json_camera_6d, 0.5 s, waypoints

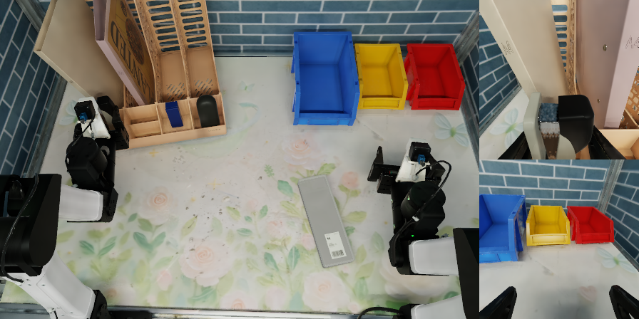R 357 -12 810, 19 -78 59, 98 10 -18, 88. L -314 -108 857, -15 -83 53, 99 -15 4, 52. Camera 837, -4 -46 -89
{"right": {"position": [0.357, -0.012, 0.810], "rotation": [-0.077, -0.615, -0.785, 0.979, 0.105, -0.178], "gripper": 0.088}, "left": {"position": [-0.314, -0.108, 0.857], "rotation": [-0.047, -0.532, -0.846, 0.987, -0.154, 0.042], "gripper": 0.052}}

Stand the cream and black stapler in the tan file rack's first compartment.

{"right": {"position": [0.357, -0.012, 0.810], "rotation": [-0.077, -0.615, -0.785, 0.979, 0.104, -0.178], "gripper": 0.088}, "left": {"position": [-0.314, -0.095, 0.872], "rotation": [-0.045, -0.566, -0.823, 0.987, -0.150, 0.049], "gripper": 0.040}}
